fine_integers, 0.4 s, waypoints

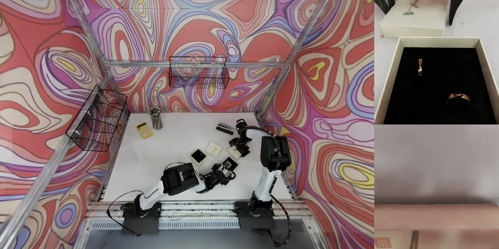R 356 -294 17, -2 1 -100, -83 -55 1, 91. L 223 -188 12, 60 -68 -42, -75 -66 0, 82. Camera -112 67 907, 63 -1 -78, -1 -100 0
35596,-29353,1674,27677,-14810,-273,9114,22341,-18841,1186,21193,-9600,13613,8197

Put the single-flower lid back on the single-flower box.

35597,-29378,1691,27640,-14815,-251,8568,22342,-18842,1186,21195,-9600,13611,9140
